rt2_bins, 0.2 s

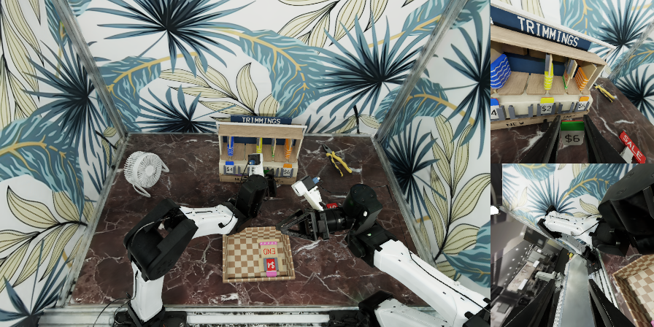R 161 -48 284, -18 98 -1, 55 9 -83, 43. L 421 -35 162, 90 -37 -24, -28 -90 32, 31. Camera -115 58 879, 62 -2 -78, -1 -100 2

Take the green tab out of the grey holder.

0 128 128 128 128 128 128 131 111 138 134 108 132 107 186
